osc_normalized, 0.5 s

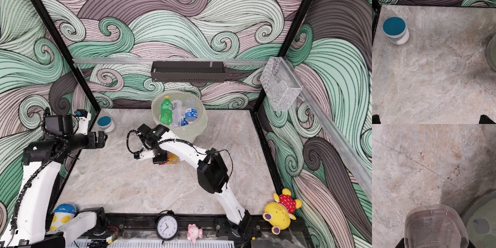R 282 59 126, 16 7 -99, 97 17 16, 48. L 282 316 305, 71 -2 -71, -1 -100 2, 94. Camera -127 -71 879, 64 0 -76, 1 -100 0

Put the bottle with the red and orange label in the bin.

[0.000, 0.001, 0.010, 0.001, -0.005, -0.001, 0.13, 0.001, 0.000, -0.003, 0.000, 0.000, 0.000, -0.99]
